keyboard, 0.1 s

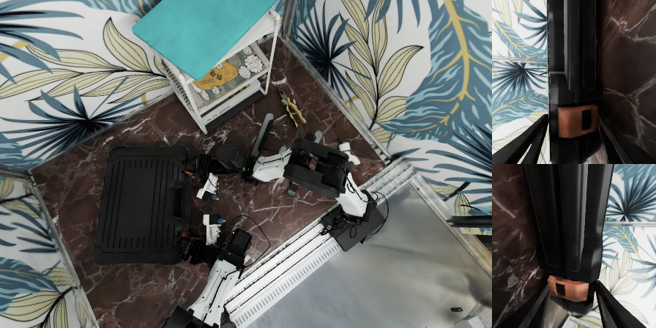R -177 759 180, -95 31 -1, -31 -95 1, 64. L -178 758 -48, -85 35 38, 38 92 0, 66. Camera 814, 2 97 25, 100 -2 0

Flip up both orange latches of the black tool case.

R> d3 r2 l4 x4 L> d3 r3 l4 x3
